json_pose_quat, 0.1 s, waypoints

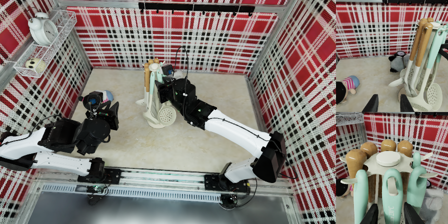R 313 22 355, 82 55 -16, 56 -83 1, 30. L 174 188 366, 97 -15 -17, -16 -99 0, 30. Camera -196 -35 885, 56 3 -83, 6 -100 1
{"right": {"position": [0.313, 0.022, 0.355], "rotation": [0.186, -0.728, -0.228, -0.620], "gripper": 0.030}, "left": {"position": [0.174, 0.188, 0.366], "rotation": [0.052, 0.764, -0.059, 0.641], "gripper": 0.030}}

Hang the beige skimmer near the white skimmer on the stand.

{"right": {"position": [0.309, 0.021, 0.356], "rotation": [0.191, -0.719, -0.229, -0.627]}, "left": {"rotation": [0.052, 0.764, -0.064, 0.640]}}
